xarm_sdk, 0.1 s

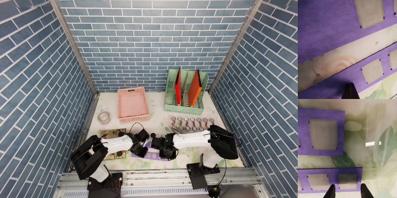R 95 -87 25, -1 -4 -100, -21 -98 4, 34. L 128 70 15, -8 -27 -96, -56 -79 26, 0. Camera -139 68 891, 66 -8 -75, -11 -99 1
right.set_servo_cartesian([94.8, -86.7, 25.2, 177.7, 0.1, -12.3])
right.set_gripper_position(318)
left.set_servo_cartesian([128.3, 70.3, 15.2, 164.7, -5.1, -33.9])
left.set_gripper_position(0)

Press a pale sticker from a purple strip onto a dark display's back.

right.set_servo_cartesian([94.1, -85.7, 25.0, 178.0, 0.3, -12.3])
right.set_gripper_position(325)
left.set_servo_cartesian([125.9, 77.4, 7.3, 165.6, -4.6, -34.1])
